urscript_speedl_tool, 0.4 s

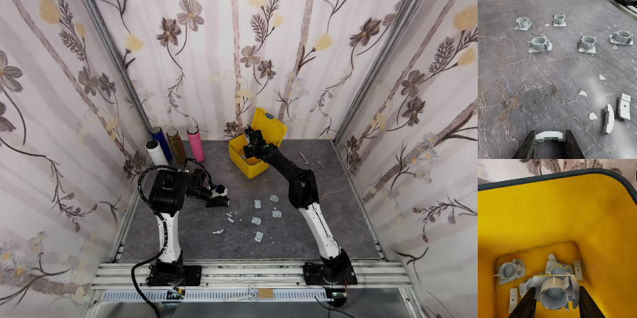R 63 819 740, -25 70 67, 92 -4 38, 41. L -56 883 444, 88 46 -15, -17 0 -98, 28. Camera 897, 1 77 63, 100 -1 0

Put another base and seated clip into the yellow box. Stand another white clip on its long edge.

speedl(in_tool([0.000, -0.001, -0.001, 0.00, 0.00, 0.00]), a=5) # right
rq_move(160) # right
speedl(in_tool([0.002, 0.000, 0.002, 0.00, 0.01, -0.01]), a=5) # left
rq_move(191) # left
